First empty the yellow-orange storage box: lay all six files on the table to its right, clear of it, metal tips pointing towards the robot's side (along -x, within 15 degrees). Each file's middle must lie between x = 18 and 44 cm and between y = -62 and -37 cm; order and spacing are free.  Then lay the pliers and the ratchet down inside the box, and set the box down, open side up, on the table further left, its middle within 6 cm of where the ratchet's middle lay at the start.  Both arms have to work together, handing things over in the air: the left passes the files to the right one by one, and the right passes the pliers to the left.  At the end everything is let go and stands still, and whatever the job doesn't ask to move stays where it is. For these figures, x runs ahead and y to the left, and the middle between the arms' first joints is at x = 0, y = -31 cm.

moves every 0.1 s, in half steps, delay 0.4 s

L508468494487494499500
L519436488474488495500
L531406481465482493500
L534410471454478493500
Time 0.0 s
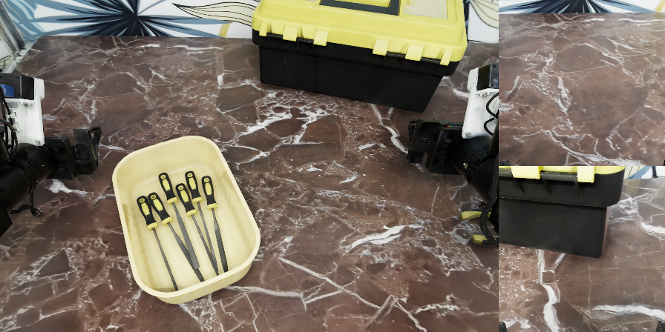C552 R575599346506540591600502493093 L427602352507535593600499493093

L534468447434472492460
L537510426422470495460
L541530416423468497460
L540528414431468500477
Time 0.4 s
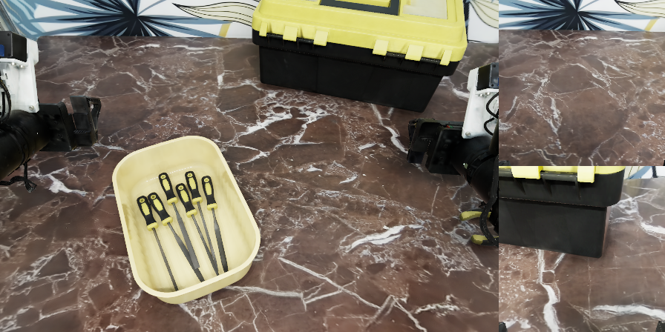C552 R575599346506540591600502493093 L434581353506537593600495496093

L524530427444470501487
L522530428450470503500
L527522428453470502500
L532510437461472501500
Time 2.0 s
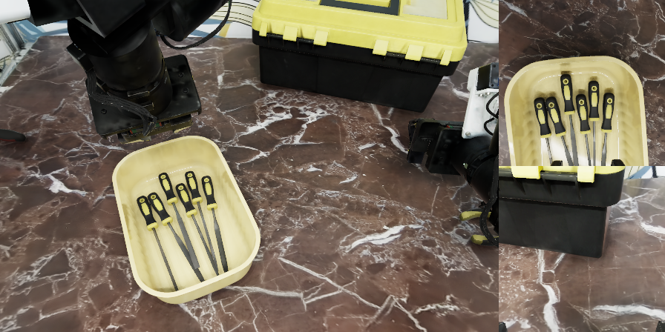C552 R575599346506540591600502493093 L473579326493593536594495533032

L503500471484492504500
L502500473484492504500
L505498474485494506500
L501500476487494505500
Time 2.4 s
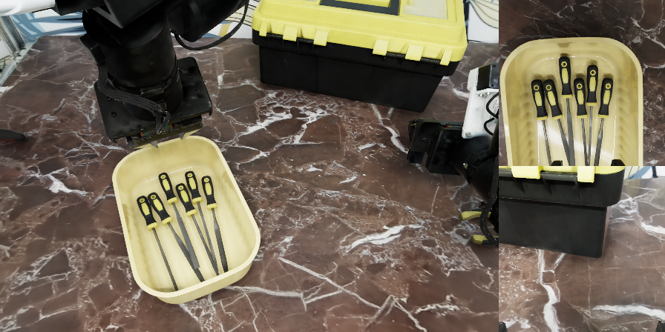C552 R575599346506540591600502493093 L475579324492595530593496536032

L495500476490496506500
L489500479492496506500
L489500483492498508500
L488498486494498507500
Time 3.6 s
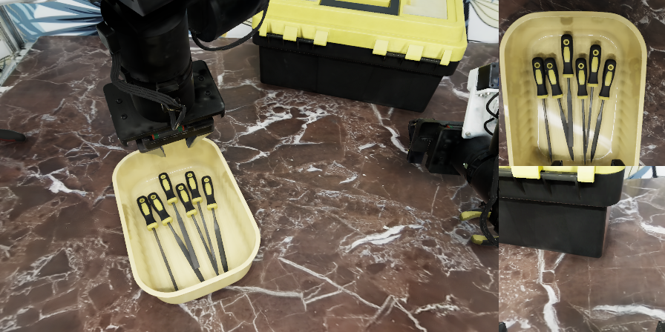C552 R575599346506540591600502493093 L477579320490597523592500540032

hold
R492498497497498503460 L487520521
R484494492493496505460 L476538540
R478490489490494508464 L466554555502498499500
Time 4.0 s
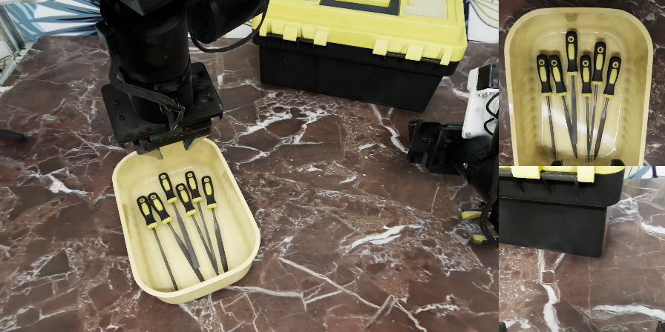C552 R575599346506540591600502493093 L477579319489597522592501540032

R469480489491492510484 L461564564
R468476491492492512492 L468564565
R466478492490490513500 L471564566504506498500
R475482497494494511500 L484544550504506498500
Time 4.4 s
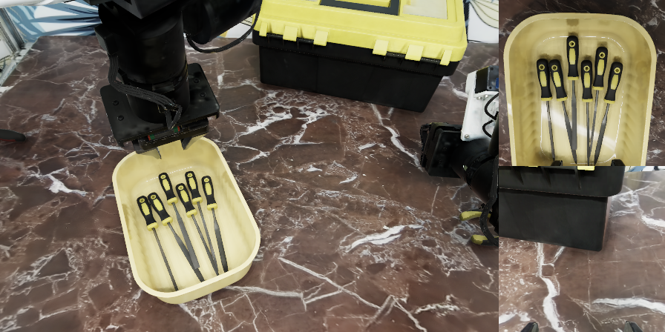C552 R574601345505544590600502494046 L473583323488597521591502542032

R472482494492492512500 L489554541504508498500
R467482494490492513500 L490566534504508498500
R467474494492492512500 L487574531502506499500
R465470493493490514500 L489582526
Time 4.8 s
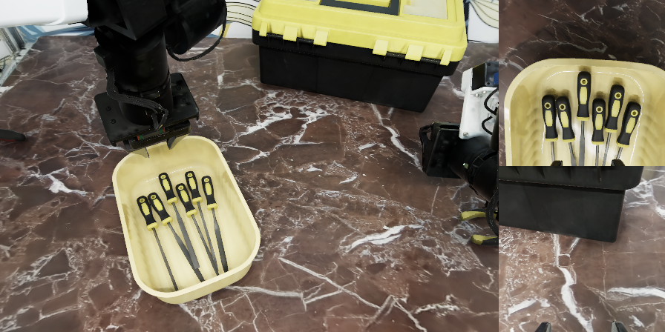C552 R571599343500549587600506497038 L467592332487597520589503545032

R462472487489490515500 L500584522506504498500
R466478490490492513500 L503568514505506496500
R462476487488490513500 L503562514507504495500
R460476486486490514500 L505556517507504495500
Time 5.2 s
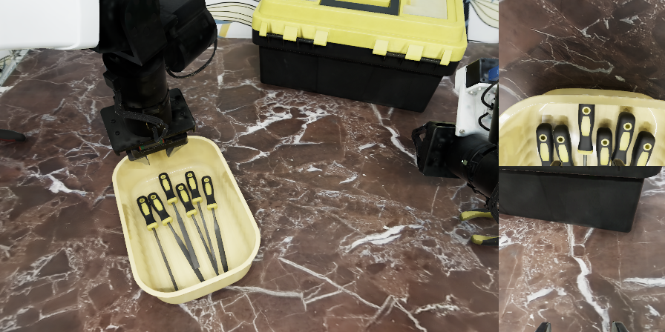C552 R567598341494554584599511500038 L465602335487597519590504544032

R454472482485488517500 L502546514507504497500
R451468481484488519500 L501538513
R452470479482488520500 L500520511
R452474479482488518500 L497512510
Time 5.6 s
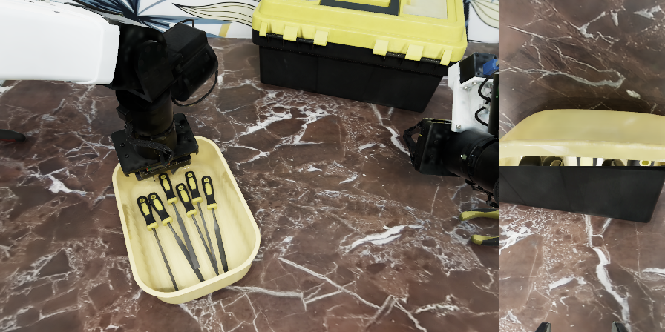C552 R562597339488559580599516503038 L465612335488597520590502543032

R451474477482488518500 L496510506
R451474475482486518500 L494510502
R451470475482486518500 L492510501
R451468475482488520500 L492510501
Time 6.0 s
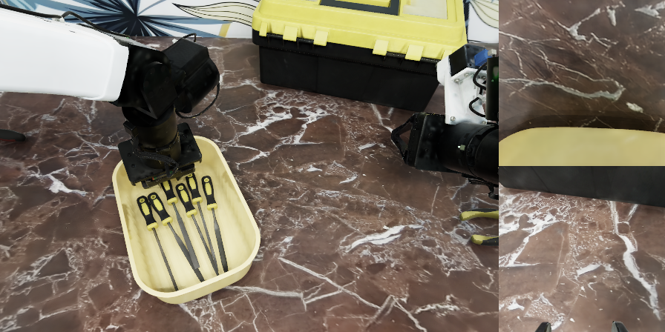C552 R556594336479565573597524507038 L466616336489597522590501543032

R451468475482488520500 L492508501
R450470473482488518500 L494504502
R450470473482486518500 L497502503501500502469
R450470473482486518500 L498502501500500500469
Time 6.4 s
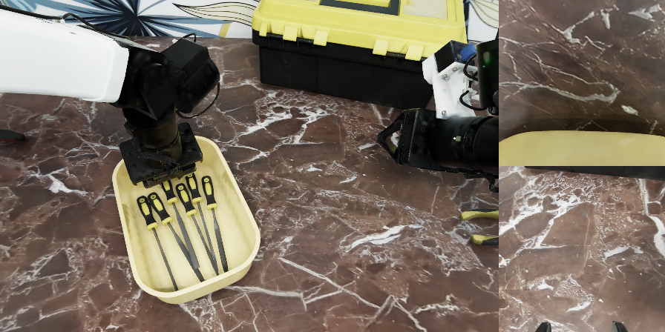C552 R549592333469570565594532511038 L466617336489597522591500542032

R456474477482488518500 L498470501500500500485
R460480477483490516500 L498440501500500500485
R461482479483490516500 L500412500500500500485
R472486484487492512500 L502416506
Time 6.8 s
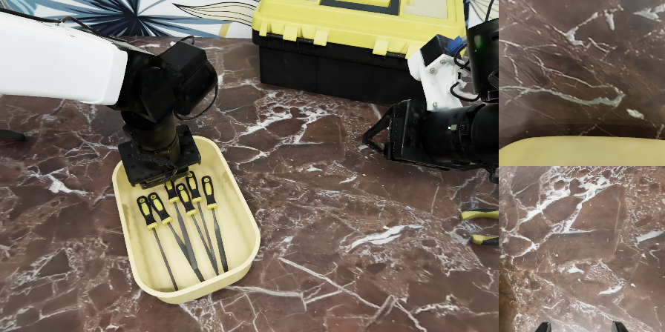C552 R543589330460572557591540513038 L466617336489597522591500541016

R471484486489492511500 L507404501504500494490
R471482486489492511500 L510398494503500492490
R463478485487490512500 L517386493504502490490
R472478490491492510500 L515406494506502489490
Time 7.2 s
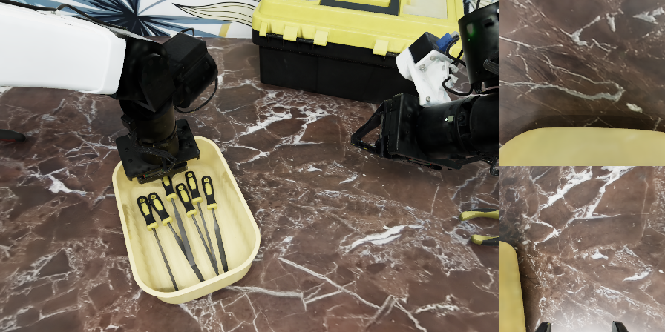C552 R539587328453574549588546513038 L466611337488597521591502541016

R468478485488492513500 L535418486507506475490
R462478481485490515500 L556430479509510464490
R452474479483488516500 L579440481511514454490
R449472476482486518500 L594448481515518448490
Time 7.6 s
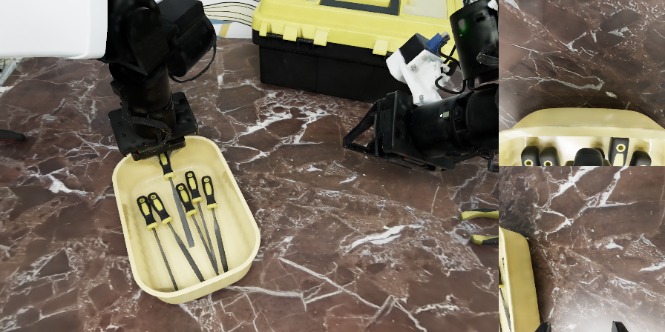C552 R535586326449574544585550514038 L467600338491597523591499541016

R450472473480486519500 L600460485518518443490
R452474472478486520500 L603464488519518440490
R449474471477486518500 L607458493520518438490
R452474472479486517500 L610450498522518437490
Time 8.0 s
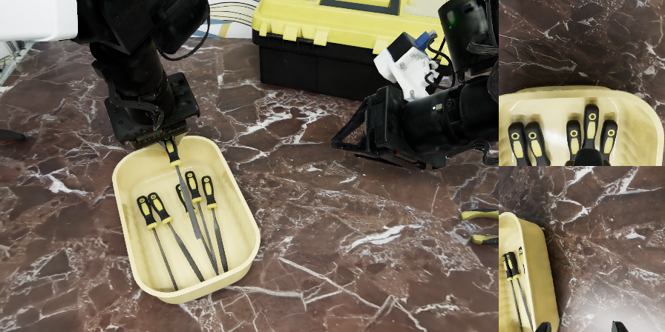C552 R530584324443574536582556514038 L473594336506596526592484537016

R462476477485488515500 L590448504520514449490
R470478480486490512500 L584446504519512451490
R473480483487492512500 L577444503519510456490
R474480485489492511500 L571446499517510456490
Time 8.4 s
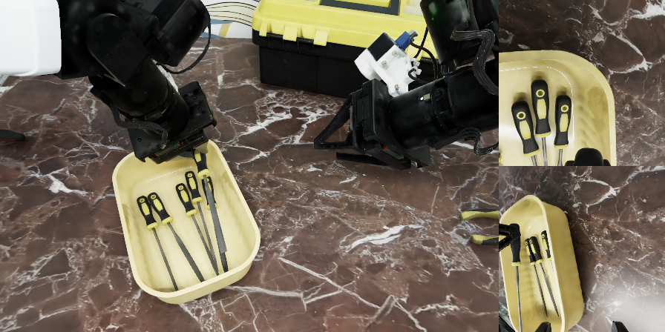C552 R524582321436572526577563513038 L484596333529591529589463528016

R475480487491492510500 L566444499516508459490
R480482489494494507500 L552446500512506467490
R481482491494494507500 L548444500511506469490
R483482490494496507500 L545446499512506471490
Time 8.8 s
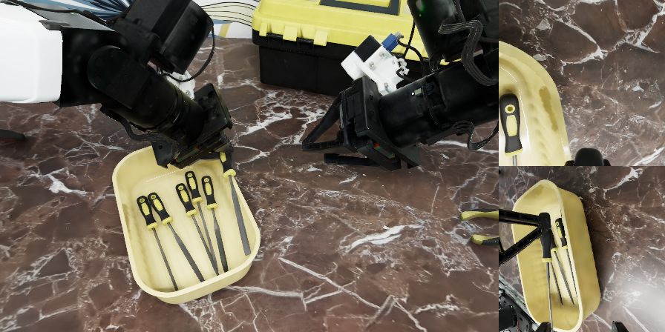C552 R521581319432571520573567511038 L492596333544584532583449521016

R484482492494496507500 L544450497512506471490
R484482492494496507500 L545450494510506472490
R482482492495494509500 L545448494510506472490
R484482492495494509500 L542446498510506472490
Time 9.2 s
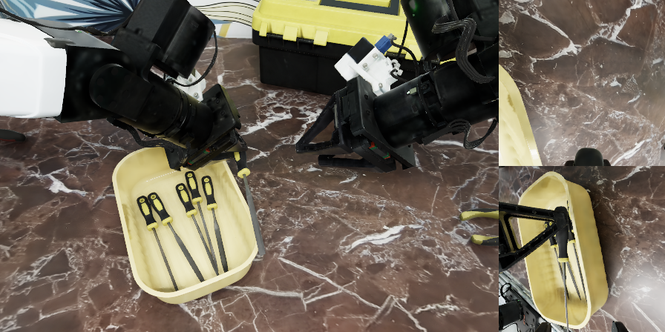C552 R519581318431570517572568511038 L496595333551579533579441519016

R486484493496496506500 L535450496510506477490
R487482495498496505500 L529452497509504479490
R490484496 L526452496508504482490
R490484497 L524454495506504482490
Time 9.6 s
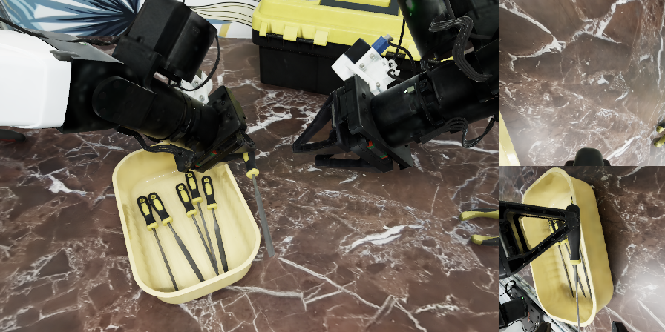C552 R518580317430569515571570510038 L500595333556576534575436516016

R490484497 L524454495507504484490
R492488497 L518460497505502487490
R494494496 L513472499505502491490
R498498496 L507486501
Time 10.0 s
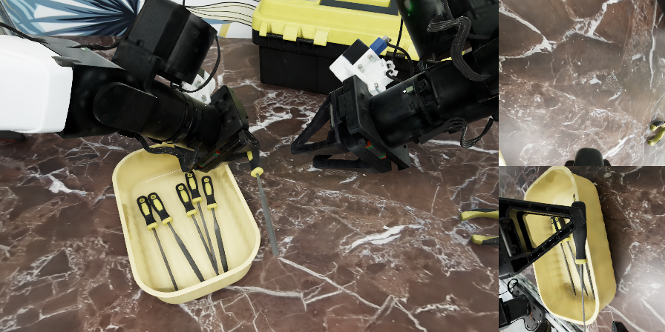C552 R518580317429569514570570510038 L501594333559574534574434515016

L503496501
hold
hold
hold
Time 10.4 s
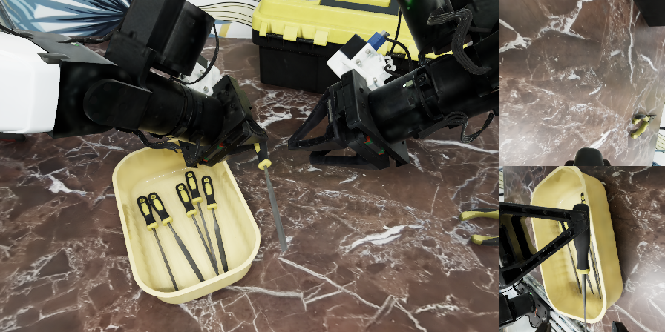C552 R517578317428568513569572510038 L503589332563569535570430513016

R481518501
R466534501
R458544504
R473546507
R481540512503506497500
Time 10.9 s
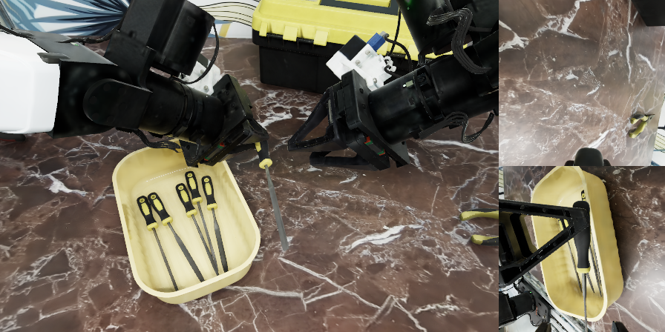C552 R516578316428568512569572510038 L503589332563569535570430513016

R484532513506506498500
R485532511506506498500
R489534509503506497500
R491532510503506497500
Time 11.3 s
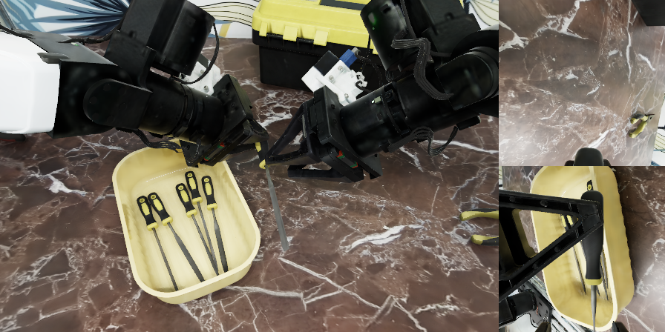C552 R510583315427567510568573510038 L503589332563569535570430513016

R493528509503506497500
R494528507505506496500
R494528507505504496500
R499528507503504497500
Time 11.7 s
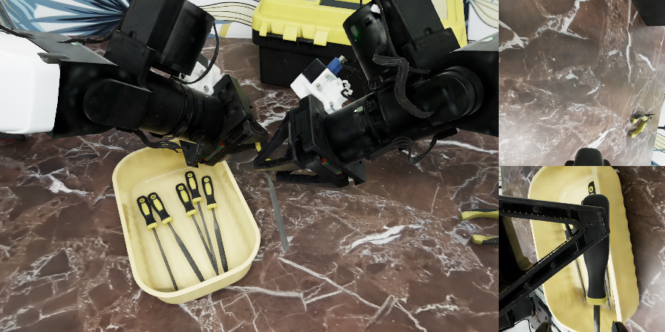C552 R506586316426567510568573511038 L503589332563569535570430513016

R503524507502504495500
R504520505502506495500
R506518504503504497500
R506516504503504497500
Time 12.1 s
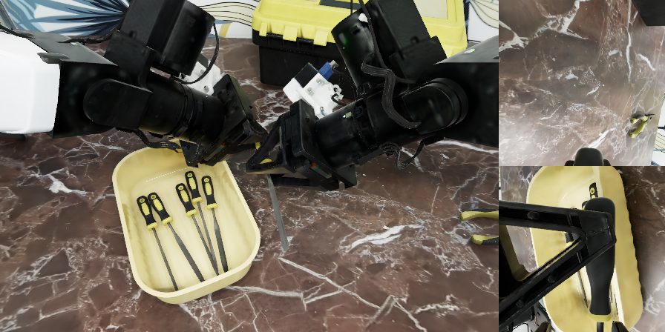C552 R504588316426567511568573511038 L503589332563569535570430513016

R508518503503504497500
R508514503503504497500
R504508505
R502500504
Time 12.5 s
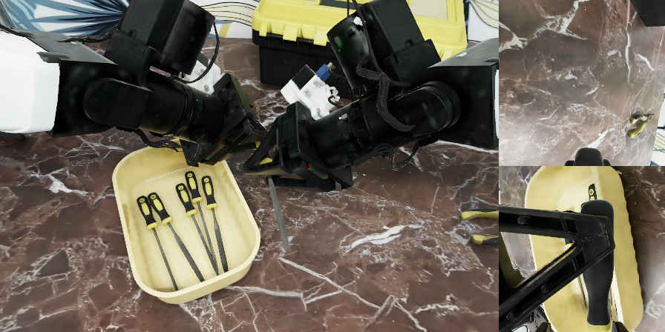C552 R504588316427567511568573511038 L503589332563569535570429513016

hold
hold
hold
hold
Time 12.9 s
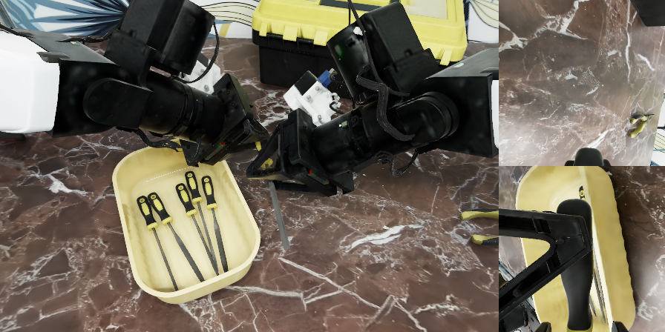C552 R505590317428568513569571510038 L503589332563569535570429513016

R501498497500500500462
R500498500500500500462
R500498500500500500485
hold
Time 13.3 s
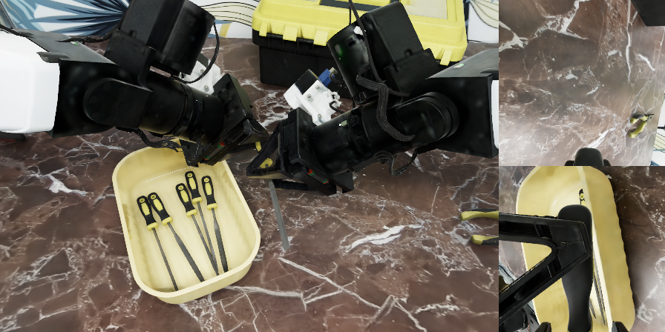C552 R505590317428568513569571510038 L503589332563569535570430513016

hold
hold
L500500500500500500514
L500500500499500498510
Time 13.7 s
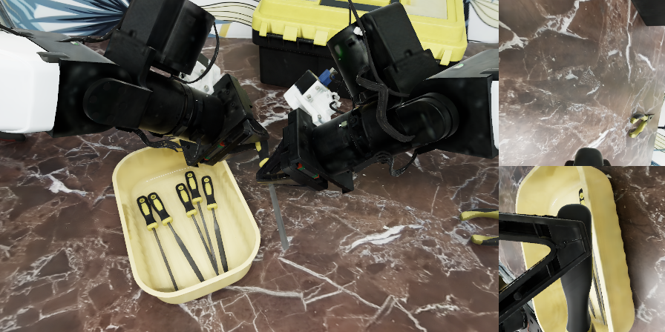C552 R505590317428568513569571510003 L503589332563569535570430512016

L500500500499500498508
hold
hold
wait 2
R519514509500502489498 L475486491499498507511
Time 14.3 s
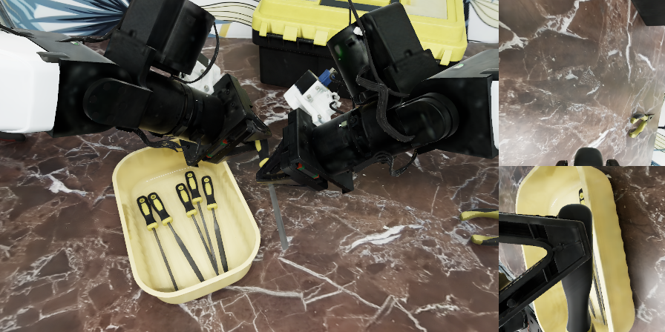C552 R505590317428568513569571510003 L503589332563569535570430512026

R536528520502504478498 L450472479495496515511
R534528519502502480498 L452472479495496515506
R536526524503504471498 L450488488494494526500
R535528522504506462498 L448518493490492539500
R538530523503506455498 L441542494485490552500
